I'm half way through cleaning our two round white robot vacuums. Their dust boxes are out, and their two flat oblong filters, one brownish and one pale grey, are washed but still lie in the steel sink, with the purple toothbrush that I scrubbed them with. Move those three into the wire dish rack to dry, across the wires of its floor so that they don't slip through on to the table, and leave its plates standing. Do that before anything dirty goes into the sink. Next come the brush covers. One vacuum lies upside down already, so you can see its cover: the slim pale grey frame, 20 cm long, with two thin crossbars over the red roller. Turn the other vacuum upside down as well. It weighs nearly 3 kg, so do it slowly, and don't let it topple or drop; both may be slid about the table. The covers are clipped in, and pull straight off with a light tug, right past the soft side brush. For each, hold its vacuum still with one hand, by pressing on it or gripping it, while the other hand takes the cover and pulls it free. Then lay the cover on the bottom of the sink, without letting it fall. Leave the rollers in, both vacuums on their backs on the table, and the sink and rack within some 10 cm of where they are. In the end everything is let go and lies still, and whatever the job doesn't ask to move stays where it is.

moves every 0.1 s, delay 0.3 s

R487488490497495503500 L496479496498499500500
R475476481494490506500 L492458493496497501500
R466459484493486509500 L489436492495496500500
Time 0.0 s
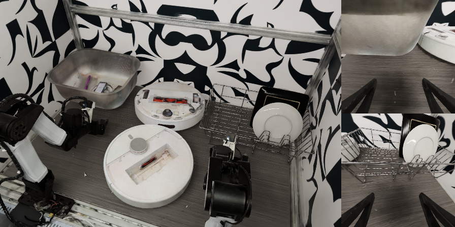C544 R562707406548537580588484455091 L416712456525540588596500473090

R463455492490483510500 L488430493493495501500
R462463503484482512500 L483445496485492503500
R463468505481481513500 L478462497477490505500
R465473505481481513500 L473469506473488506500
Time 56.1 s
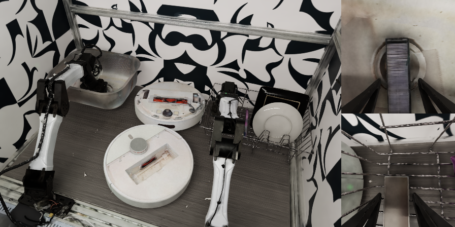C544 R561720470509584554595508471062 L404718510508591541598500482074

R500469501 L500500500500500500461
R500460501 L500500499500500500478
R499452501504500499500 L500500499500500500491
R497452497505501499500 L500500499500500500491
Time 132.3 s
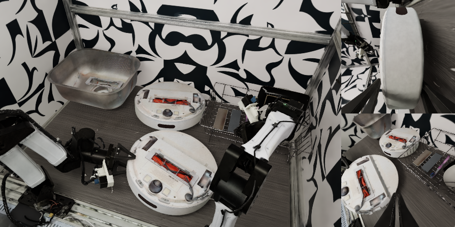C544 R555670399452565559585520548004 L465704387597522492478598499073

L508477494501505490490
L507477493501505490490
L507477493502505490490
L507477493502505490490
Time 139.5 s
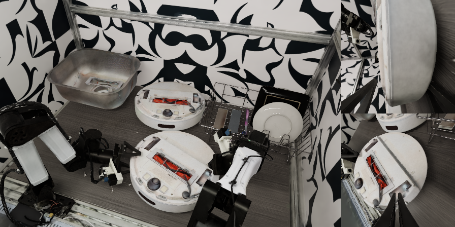C544 R534693380453574548588536530004 L467712394596529502471595492091

R502501501 L497510498498501503500
L498510498499500503500
L498509498499500503500
L498509499499499503500
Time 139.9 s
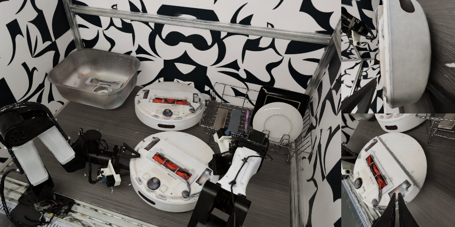C544 R534693380455575548589535529004 L467712392596529498471595491091

L498509501499499503500
L498508502499498503500
L498507503500498503500
L498506503500498503500
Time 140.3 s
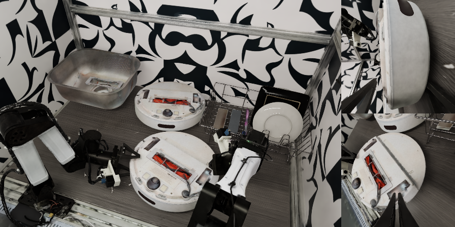C544 R534693380456575549590534529004 L467713392596529497470595490091

L498506503500497503500
L499506503500498503500
L498506503500498503500
L498505503500498503500
L499504502
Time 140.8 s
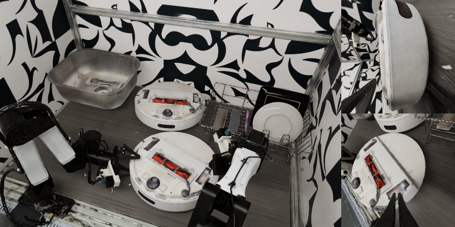C544 R534693380456575549590534529004 L467713391595530497470595490091

L500502501
hold
L501498501
L501497501
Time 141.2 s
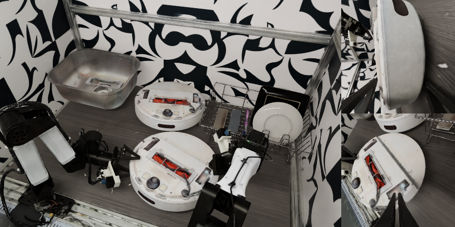C544 R534693380456575549590534529004 L466715392595532498468594489091

L501497501
L501497501
L501497500
L501497500
L493495500
L485494501500501500500
L477494500498502502500
L472500497495503506500
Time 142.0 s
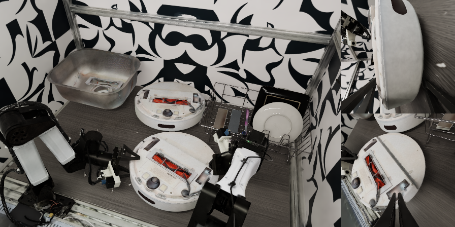C544 R534693380456575549590534529004 L466714392595533498467594490091

L477493494490500510500
L481490491483497516500
L486486492477494519500
L488488496474490522500
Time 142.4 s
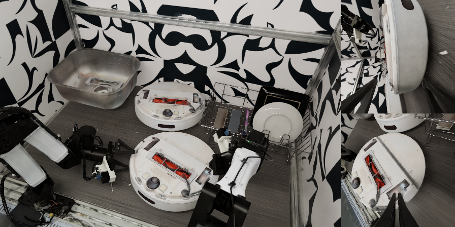C544 R534693380456575549590534529004 L460708395595532501468594491091

L488500494469487524500
L489507492468485525500
L493507491468483523500
L496503494470482520500
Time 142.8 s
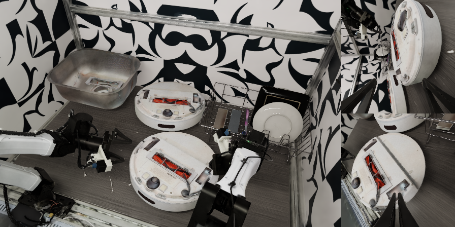C544 R534693380456575549590534529004 L459695396591541502461589478091

L500500496472480518500
L502500497473479516500
L505502497474478516500
L505502498475477515500
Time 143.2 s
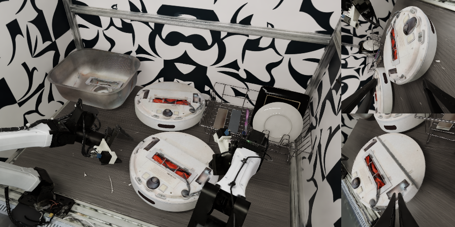C544 R534693380456575549590534529004 L460692394583556502452573451091

L507501499476477514500
L508500499477476514500
L509501499477476513500
L510501498478475513500
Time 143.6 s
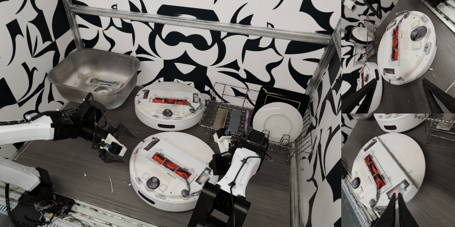C544 R534693380456575549590534529004 L464689392576565503455555430091

L510502498479474512500
L511503498480474512500
L512504499482473512500
L513504499483472512500
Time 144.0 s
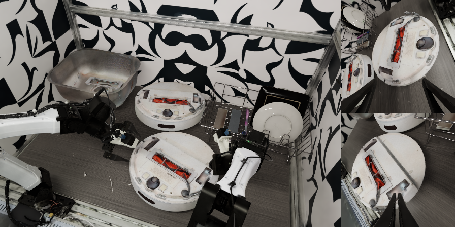C544 R534693380456575549590534529004 L468686391568573504466536413091

L513505498484472512500
L513506498485471511500
L513508499486471511500
L513509499487470511500
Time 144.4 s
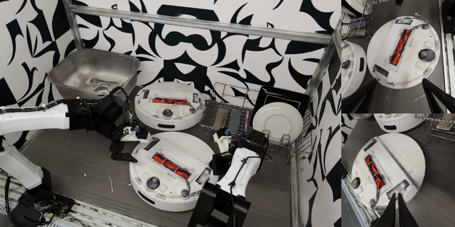C544 R534693380456575549590534529004 L474685390560580506484519403091

L513510499489470511500
L513510498490469510500
R498509501 L512511498491469510500
R495519502 L511512499492468509500
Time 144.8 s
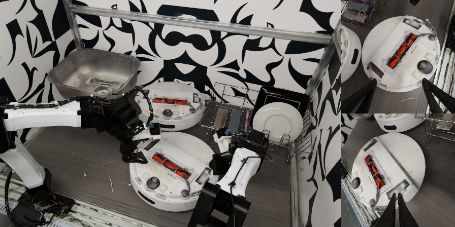C544 R534693380456575549590534529004 L480685388552585509508506400091

R494526504 L510513499493468509500
R496526507 L509514499494468508500
R501515510504501498500 L504513501497475507500
R505512510504502498500 L503514501498475506500
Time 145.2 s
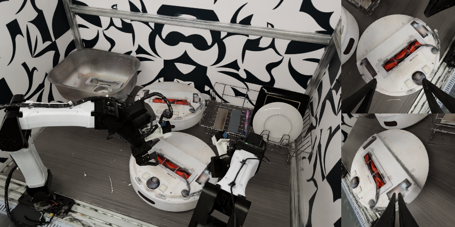C544 R531699378454576546588536529004 L486686386544589514533498406091

R506511510504502497500 L504514501499473506500
R505509507502501498500 L504512502500479506500
R505510506 L504514501500479506495
R506509506 L501514502501479506495
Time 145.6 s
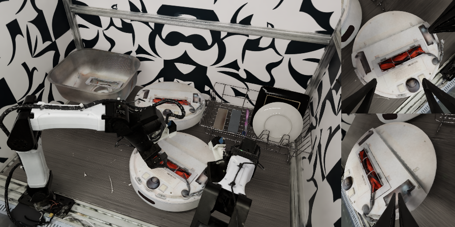C544 R531704379454575548589536529004 L490688384537591519554496416091

R505511505 L502514502501479506500
R505509504 L499513502502484506500
R505508504 L497513503502485506500
R505509504 L497512504502485506500
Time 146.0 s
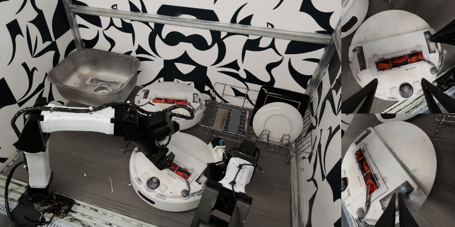C544 R531706380454575548589535530004 L494689383532592524568495427086

R505511503 L500512503502484506500
R504514502 L501513501502484506500
R504514501 L497514502502487506500
R504513500 L494513503502491506500
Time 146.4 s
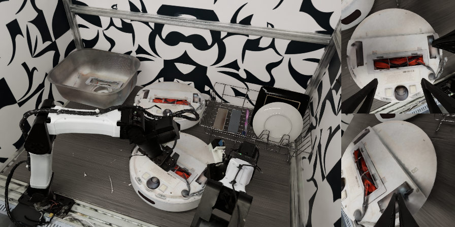C544 R531706380454574549589535530004 L495690382528592527576495436086

R504513498497501499500 L492511505503494506500
R504513498497501499500 L493510505503496506500
R504513498497501499500 L493509505503497506500
R504513498497501499500 L494509504503498506500
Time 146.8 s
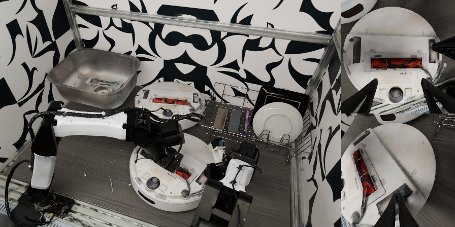C544 R531707381454573551589534531004 L496691382526592528582495442086

R504513497496501499500 L495509503502498505500
R504513497496501499500 L496506502502499504500
R504513497496501499500 L497502501
R504513497496501499500
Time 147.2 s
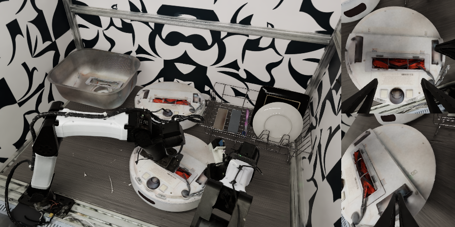C544 R531707381454573551589534531004 L496693383522593530583498444086

R504513497496501499500
R504513497496501499500
R504513497496501499500
R503513497496501499500 L505509504499503500500
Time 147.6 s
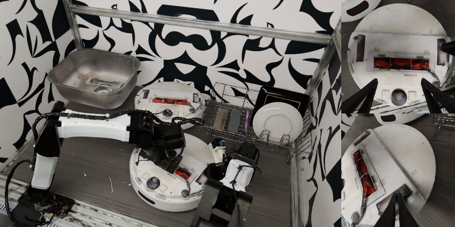C544 R531707381454573551589534531004 L495694383520593532583501445086

R503513497496501499500 L509517507499505500500
R504513497496501499500 L510521508499506500500
R504513497496501499500 L508526507498506501500
R504513497496501499500 L506526507497505501500
R504513497496501499500 L506524506497505500500
R504513497496501499500 L505520504497504500500
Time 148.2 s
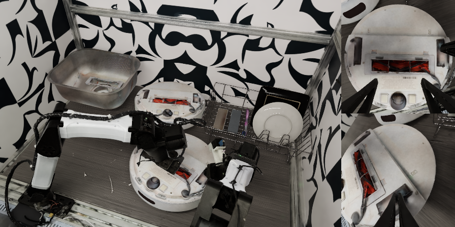C544 R531707381454573551589534531004 L497697384521593532581501442086

R504513497496501499500 L504519502498504500500
R503513497496501499500 L503518501498503500500
R503513497496501499500 L502519501498502500500
R504513497496501499500 L502519501498502501500
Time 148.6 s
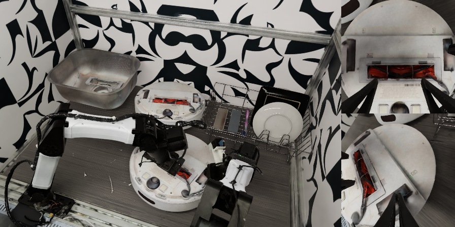C544 R531707381454573551589534531004 L498701386522593531580501440086

R504513497496501499500 L502517502497502501500
R504513497496501499500 L501515501497502501500
R504513497496501499500 L499512501497502501500
R504513497496501499500 L499511501
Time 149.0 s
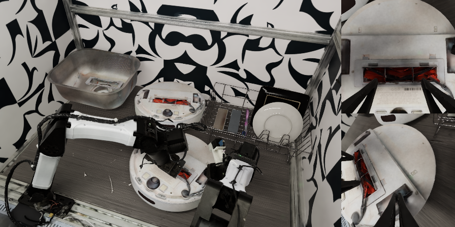C544 R531707381454573551589534531004 L498704386522593531580501440086

R504513497496501498500 L499510501
R503513497496501499500 L499510501
R504513497496501499500 L499509501
R504513497496501499500 L499506500
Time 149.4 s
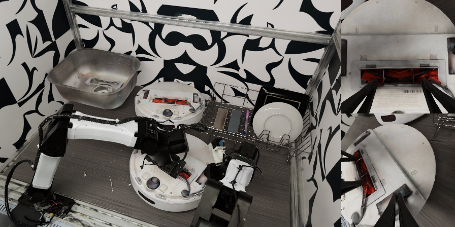C544 R531707381454573551589534531004 L499705386522593530579501439086

R504513497496501499500 L499503499
R504513497496501499500 L499502498
R504513497496501499500 L499502498
R504513497496501499500 L499502498
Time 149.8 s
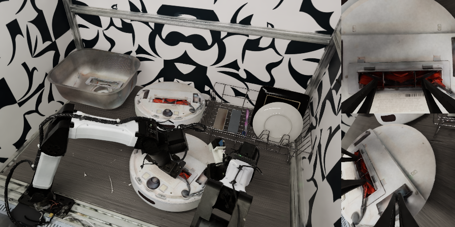C544 R531707381454573551589534531004 L499706387522593529579500439086

R503513497496501499500 L499502498
R503513497496501499500 L499502498
R504513497496501498500 L499502498
R504513497496501499500 L499502498
R504513497496501499500 L499502498
R504513497496501499500 L499502498
R504513497496501499500 L499502498
R504513497496501499500 L499502499
R504513497496501499500 L499502499
R503513497496501499500 L499502499500500500464
R503513497496501499500 L499502499500500500464
R504513497496501499500 L500501498500500500480
R504514497496502498500 L499501500500500500488
R504514497496502498500 L499501500500500500488
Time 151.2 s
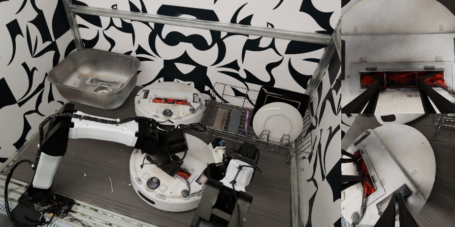C544 R531706381454572551589534532004 L498706387522593529579500439063

R504514497496501498500 L499502500500500500488
R504514496495501498500 L499489500
R504514496495501498500 L500476501
R504514497495502498500 L501464502
